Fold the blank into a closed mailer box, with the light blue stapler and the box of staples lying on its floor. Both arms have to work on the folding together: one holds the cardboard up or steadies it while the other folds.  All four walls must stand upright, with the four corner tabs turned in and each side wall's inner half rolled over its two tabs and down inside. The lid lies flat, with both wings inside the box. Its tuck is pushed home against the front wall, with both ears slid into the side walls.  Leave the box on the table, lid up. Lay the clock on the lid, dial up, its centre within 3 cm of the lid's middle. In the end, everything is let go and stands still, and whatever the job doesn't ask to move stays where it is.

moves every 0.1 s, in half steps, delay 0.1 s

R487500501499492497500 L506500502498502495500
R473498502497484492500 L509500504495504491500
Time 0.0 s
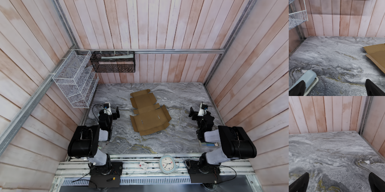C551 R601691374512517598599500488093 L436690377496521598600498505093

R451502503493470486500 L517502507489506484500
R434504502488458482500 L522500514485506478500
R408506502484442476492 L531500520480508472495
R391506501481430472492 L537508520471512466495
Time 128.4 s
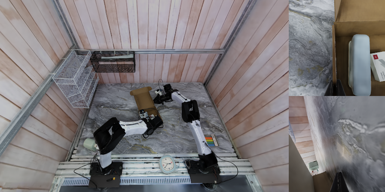C551 R514718407411546498546589501000 L496708355478574564595501531006

R475458509518496508500
R476458511519496506500
R476458509519496506500
R476458509517494507500
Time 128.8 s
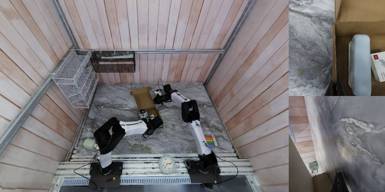C551 R514718407411545498545589502000 L496708355478574564595501531006

R476458509517494507500
R479460508517494507500
R483464508515496506500
R491472507511498505500
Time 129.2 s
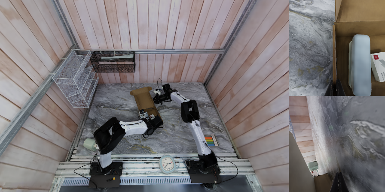C551 R511715408410544499544589506000 L496708355478574564595501531006

R498482506507498503500
R501496503
R501504498
R502508496
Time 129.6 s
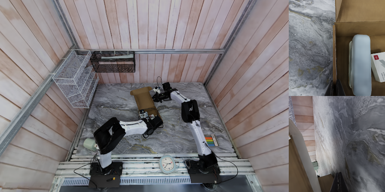C551 R510711409410543501543590511000 L496708355478574564595501532006

R502512496
R502512496
R502512496
R503512497
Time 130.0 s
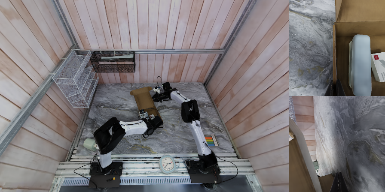C551 R510711409410543500542590511000 L496708355478574564595501532006

R503512497
R503512499
R503512499
R502510501
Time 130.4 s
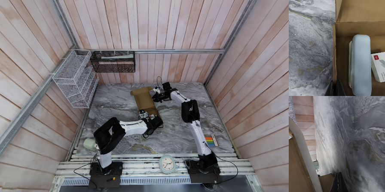C551 R510711409410543500543590511000 L496708355478574564595501532006

R502510501
R502510501
R501512498
R501512498
R501510498
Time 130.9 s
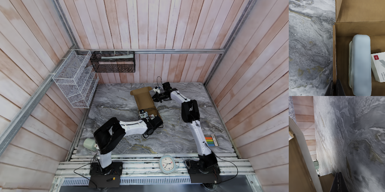C551 R510711409410543500543590511000 L496708355478574564595501532006

R501510498
R500506500
hold
hold
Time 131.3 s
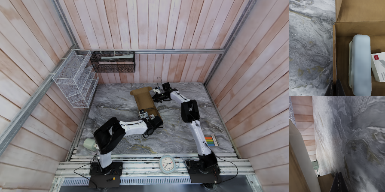C551 R510713409410543499543590510000 L496708355478574564595501532006

hold
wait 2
R492496499494500508500
R484494497489500515500
R478478499488498523500
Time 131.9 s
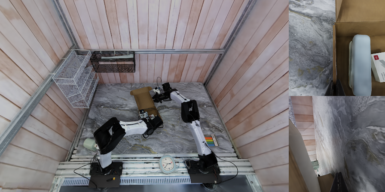C551 R510712409409541499541591509000 L496708355478574564595501532006

R478466501486498527500
R484450497486496527500
R489438495488496528500
R498424484492492523500
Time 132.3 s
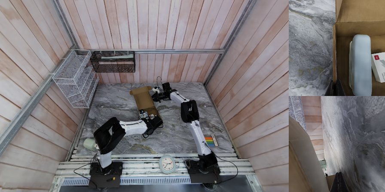C551 R507708409405530497530595504000 L495708355478574564595501533006

R506412476498490521500
R510392467502490516500
R514376458506488511500
R518370449509488510500
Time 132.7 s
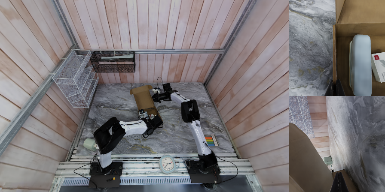C551 R509704405404525492525597500000 L495708355478574564595501533006

R520376443509488508500
R519402445504492506500
R515424454502494505500
R510450467
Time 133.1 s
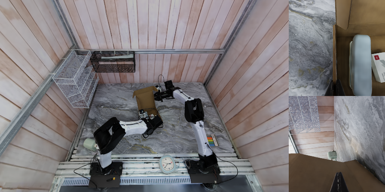C551 R511693399404524489523597503000 L495708355478574564595501533006

R506464481499498502500
R504466486
R504464491
R503462493
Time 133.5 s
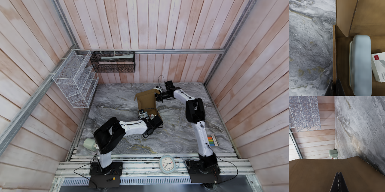C551 R511693397404524488524597501000 L495708355478574564595501532005

R503462493
R503462493 L502500501500502500514
R503462493 L502500501500502500514
R502462494 L502500501501500498508
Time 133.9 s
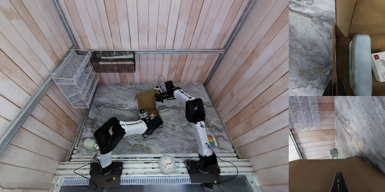C551 R511693397404524487524597501000 L495708355478574564595502531019

R502468496
R502482496
hold
R501510498 L499484497
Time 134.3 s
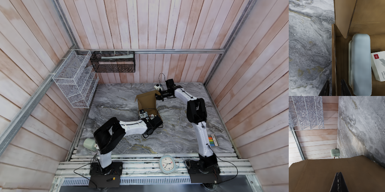C551 R511687397403523488522597504000 L496708355478574564595501531019

R500510500 L498470495
R499508502 L498448490503496499500
R499508502 L498424488505496498500
R501508503 L507416490511498496500
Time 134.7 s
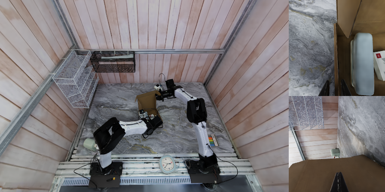C551 R511687396403523488522597503000 L495707354477574563595503531019

R499508502 L509420489513500495500
R499508502 L512442481520504498500
R499508502 L517456475526506500500
R499506502 L529466458535512504500
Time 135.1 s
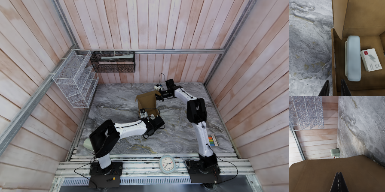C551 R511687396403523488522597503000 L498700350481572567596500527019

R501506503 L536474446541516505500
R499506502 L543474446542518503493
R499506502 L542474453541518500493
R499506502 L537474470538514499494
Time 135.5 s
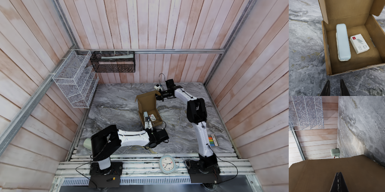C551 R511687396403523488522597503000 L506701338488561579599502513012

R501506503 L533480479534514502500
R501506503 L532496496532512503500
R499506502 L531508509531514504500
R499506502 L532518518531514504500
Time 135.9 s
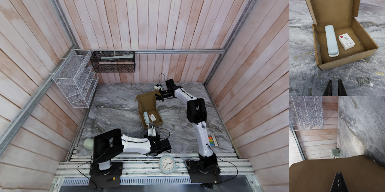C551 R511688396403523488522597503000 L511702335495551586600503505010

R499506502 L534520521532516503500
R499504502 L535518519528512497500
L532518516521508492500
L528508512516504489491
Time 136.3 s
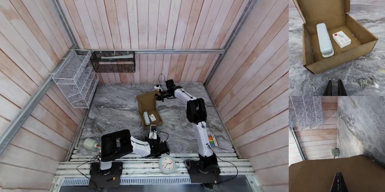C551 R511689396403523487523597502000 L513710337500543590600506497010

L520504509512500488491
L512494507511498490500
L507486505509496493500
L502484505509496495500
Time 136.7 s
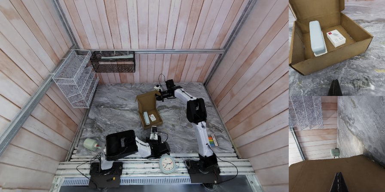C551 R511688396403523487523597502000 L516712337503541591600502496000

L500486504507498499500
L501486503505498498500
L500486504505498498500
L498488504505498498500
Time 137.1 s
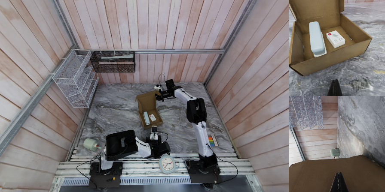C551 R511688397403523488522597503000 L516712337503540591600501496000

L499488502505498498500
L499490502
L499492502
L502494501
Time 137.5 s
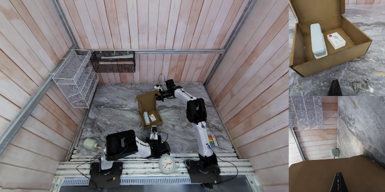C551 R511688397403523488522597503000 L516711338502538592600501497000

L500494500
L500496500
hold
L503496499
L503496499
L503496499
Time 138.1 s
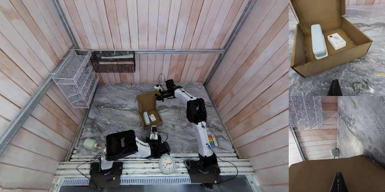C551 R511688397403523488522597503000 L515710338502538592600501497000

hold
hold
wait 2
R506492487504494502500
R510484476509490504500
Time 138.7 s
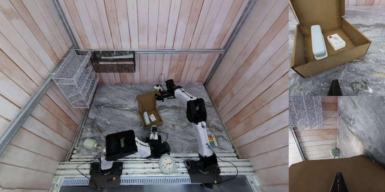C551 R511688396403523487522597503000 L516710338502538592600501497000

R519488451509484499500
R527496431503480497500
R529500421498482488500
R529506421494486482500
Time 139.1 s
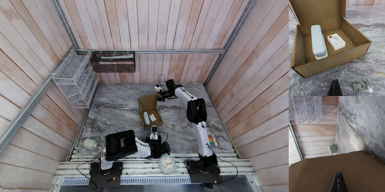C551 R514687391405525482524597510000 L516710338502538592600501497000

R530518419495496472500
R532520416500504465500
R532522416509508463500
R528524429522510464500
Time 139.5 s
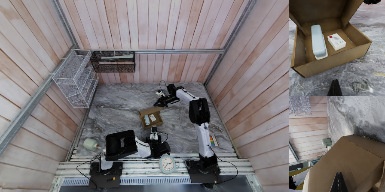C551 R519694378410538480538592504000 L515710338502538592600501497000

R518534449526508465500
R509544458524506469500
R503548473519502476500
R503550477512500481500
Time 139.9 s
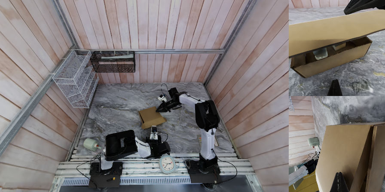C551 R522700370417553486552584511000 L516710338502538592600501497000

R503536484508500491500
R501526483504500495500
R499514482
R499506482
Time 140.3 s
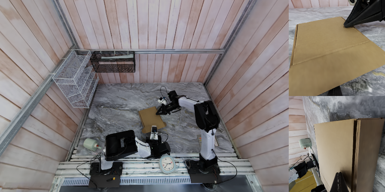C551 R522706369418556488555583514000 L516710337502538592600501497000

R499502482
R499502482
R499502482
R499502482
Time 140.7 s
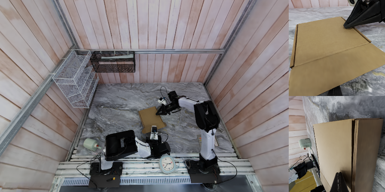C551 R522706369418556489555583514000 L516710337502538592600501497000

R499502482
R500502485
R502502490
R503502493
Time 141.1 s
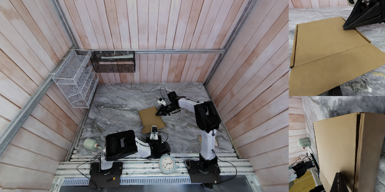C551 R522706368418557489555582515000 L516710337503538592600501497000

R502500494
R503500497
hold
hold
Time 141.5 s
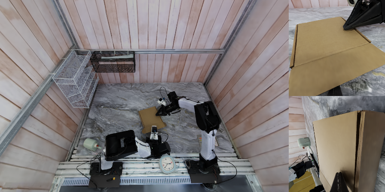C551 R522706367419557489555582515000 L516710337503538592600501497000

R503490499500498500500 L498498490501496498500
R504478500 L494496478502494494500
R509466504504498500500 L492496462502496494500
R510452511506498501500 L490498448
R511452516511500500500 L487498455496498498500
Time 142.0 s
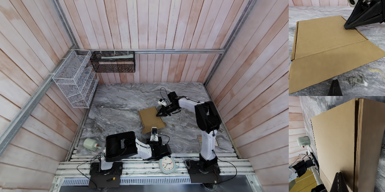C551 R523705365421559486558581512000 L517710332504539592600498497000

R512452518513500499500 L485496465490496498500
R518464514518500494500 L475482478480492496500
R523472512521500492500 L471474481471490492500
R535478509527502483500 L467466479463490491500
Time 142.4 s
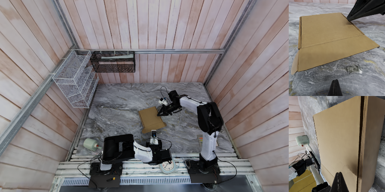C551 R525701364424563487562577514000 L516707328504544590600492499000

R548486501530504476500 L465464476457492493500
R560490493532504470500 L454478480455494498500
R566492489535506465500 L447490486455496503500
R562492492534506467500 L437506495452496501500
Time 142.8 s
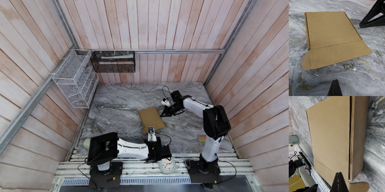C551 R533700360434575496573565521000 L512698326506559581598483505000

R559492495531506468500 L435514500449496498500
R549496503530506471500 L428518506449496493500
R542502503526508474500 L424522504447498492500
R532510501526506474500 L436528503451500492500
